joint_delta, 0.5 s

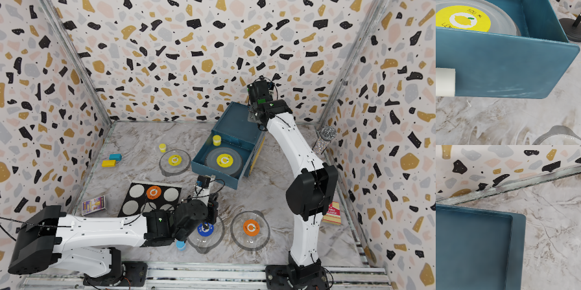R joints 19 114 120 -54 26 25, 510 -211 276, 70 -23 -67, -29 -96 3, 44. L joints -73 75 43 4 -35 -31, 204 -28 189, 77 -51 -40, -46 -86 22, 0. Camera -139 -43 866, 64 1 -77, 2 -100 0

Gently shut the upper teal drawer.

R497514493579571531499 L494599417840454518500
